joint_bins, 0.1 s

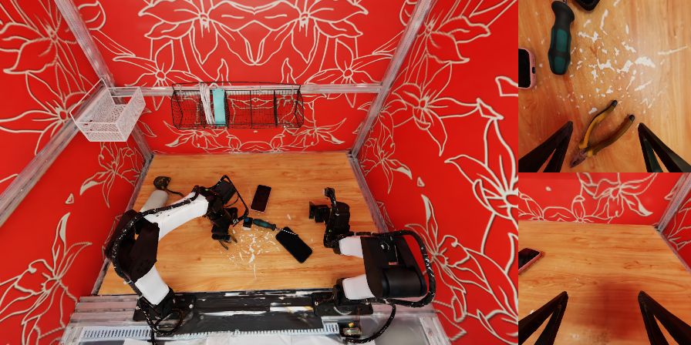R joints 1 82 17 40 -1 -3, 361 -295 81, 91 3 -41, 5 -100 3, 93. L joints -33 99 68 -52 15 68, 249 86 67, -4 -30 -95, -98 21 -2, 86. Camera -131 -14 866, 65 -1 -76, -2 -100 0

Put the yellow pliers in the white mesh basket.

128 128 128 128 128 128 255 128 130 130 124 125 141 231
